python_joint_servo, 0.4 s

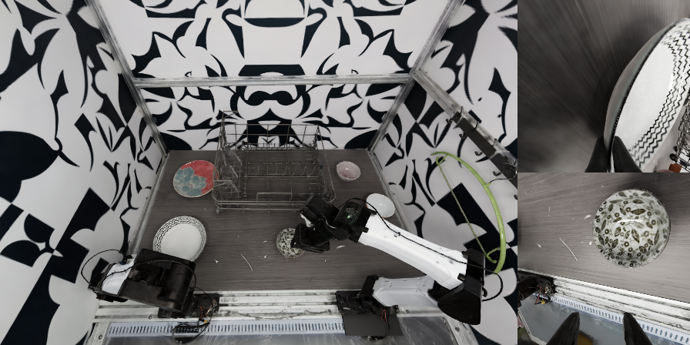R joints 52 72 65 -63 -12 58, 142 -69 176, 4 39 -92, -7 -92 -39, 36. L joints 81 72 28 -52 39 17, 130 414 40, 60 -22 -77, 69 -33 64, 4. Camera -120 67 885, 63 -1 -78, -2 -100 0
right.servo_j([0.913, 1.263, 1.138, -1.100, -0.208, 1.013])
right.gripper.move(0.036)
left.servo_j([1.419, 1.253, 0.487, -0.904, 0.678, 0.292])
left.gripper.move(0.004)

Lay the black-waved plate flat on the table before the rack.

right.servo_j([0.756, 1.239, 0.838, -0.899, -0.103, 1.212])
right.gripper.move(0.035)
left.servo_j([1.417, 1.260, 0.476, -0.936, 0.648, 0.306])
left.gripper.move(0.000)
